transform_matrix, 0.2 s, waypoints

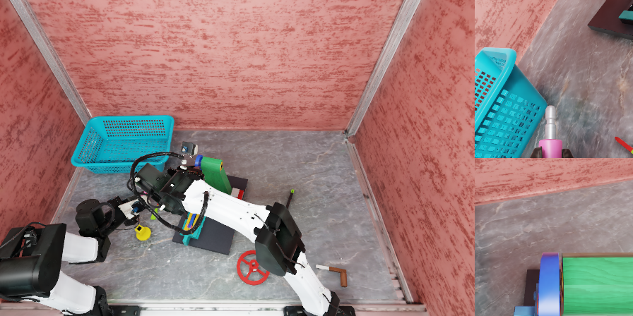R 366 55 225, 86 -21 -47, -23 -97 0, 10. L 349 250 97, 85 -47 -26, -49 -50 -71, 13. Camera -123 -66 882, 63 -1 -78, 0 -100 1
right matrix: 0.453 -0.235 0.860 0.366 -0.109 -0.972 -0.208 0.055 0.885 0.000 -0.466 0.225; gripper: 0.010
left matrix: -0.201 -0.494 0.846 0.349 -0.727 -0.504 -0.467 0.250 0.657 -0.709 -0.258 0.097; gripper: 0.013

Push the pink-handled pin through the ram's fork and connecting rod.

right matrix: 0.449 -0.234 0.862 0.365 -0.114 -0.972 -0.205 0.056 0.886 -0.006 -0.464 0.224; gripper: 0.000
left matrix: -0.673 -0.228 0.703 0.389 -0.683 -0.171 -0.710 0.185 0.282 -0.958 -0.040 0.142; gripper: 0.000
